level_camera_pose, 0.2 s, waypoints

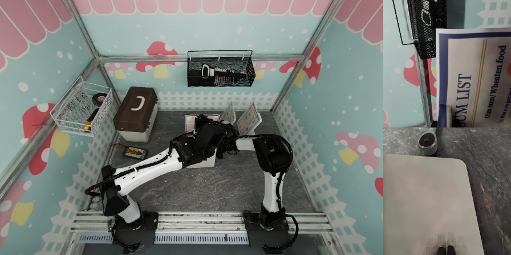R 98 854 483, -82 58 2, 3 1 100, 0. L 45 496 449, -3 20 98, 0 98 -20, 8. Camera 881, 0 78 62, 100 0 0
R524713371418558502503501600000 L511624362497520598500598480008

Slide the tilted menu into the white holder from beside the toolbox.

R525714371419558501503502600000 L512630365495520598500598480000
